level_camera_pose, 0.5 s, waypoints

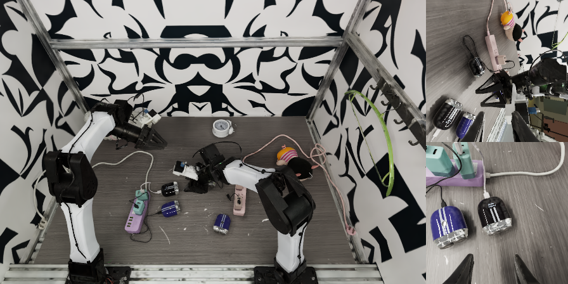R -97 812 445, -70 71 9, 10 -3 99, 47. L -186 683 534, 87 48 -8, 44 -84 -30, 28. Camera 891, 0 78 63, 100 0 0
R476703361430571509510497599047 L454671383587548492544416470028

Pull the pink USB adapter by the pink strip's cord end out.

R488695364449580533550496587045 L454671383587548492544416470029
